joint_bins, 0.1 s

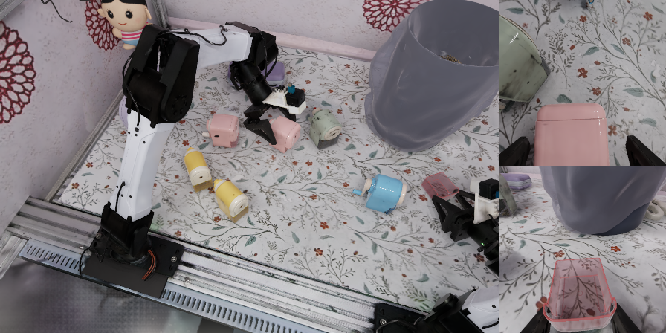R joints -35 108 17 48 -62 -39, 304 -340 23, 79 52 -32, 55 -84 0, 53. L joints -18 131 103 -67 42 94, 366 71 67, -25 -61 -75, -93 36 2, 82. Camera -134 -5 695, 50 16 -85, 28 -96 -2

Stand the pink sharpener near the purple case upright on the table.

128 108 131 105 128 128 95 128 127 126 131 128 127 236
